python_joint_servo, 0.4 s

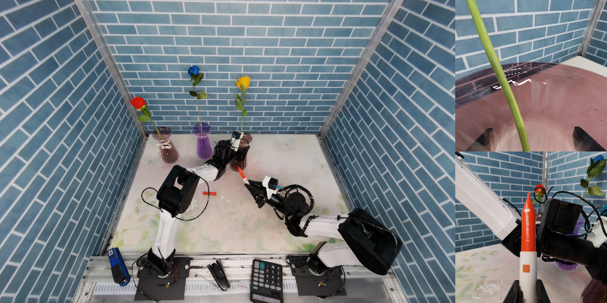R joints 38 80 17 73 -19 2, 255 -34 226, 53 83 16, 84 -54 3, 14. L joints -31 123 80 32 7 -1, 524 -29 162, 77 -60 -21, -61 -79 4, 70. Camera -125 65 888, 64 -2 -77, -1 -100 1
right.servo_j([0.664, 1.390, 0.300, 1.268, -0.338, 0.034])
right.gripper.move(0.014)
left.servo_j([-0.533, 2.150, 1.390, 0.554, 0.124, -0.021])
left.gripper.move(0.070)

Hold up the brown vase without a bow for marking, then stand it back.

right.servo_j([0.652, 1.388, 0.284, 1.244, -0.358, 0.042])
right.gripper.move(0.000)
left.servo_j([-0.536, 2.043, 1.399, 0.600, 0.120, -0.037])
left.gripper.move(0.028)
